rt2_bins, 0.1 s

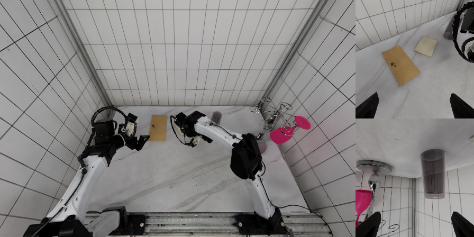R 419 -118 154, 49 -64 -59, 79 61 0, 94. L 346 240 224, 69 -50 -52, -58 -82 2, 93. Camera -51 59 800, 65 0 -76, -1 -100 0

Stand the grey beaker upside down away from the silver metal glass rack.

0 128 128 128 128 128 128 0 128 128 128 128 128 128 1
